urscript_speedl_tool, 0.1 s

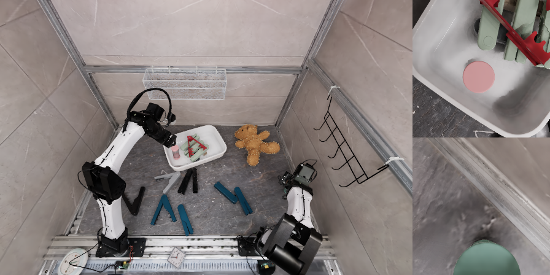R 439 784 363, 42 79 44, 72 1 -69, 77. L -196 669 552, 22 91 34, 83 0 -55, 91. Camera 884, 1 76 65, 100 -1 0

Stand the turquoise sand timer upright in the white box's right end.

speedl(in_tool([-0.013, -0.002, 0.041, 0.01, 0.05, -0.01]), a=5) # right
rq_move(42) # right
speedl(in_tool([0.000, 0.000, 0.000, 0.00, 0.00, 0.00]), a=5) # left
rq_move(0) # left
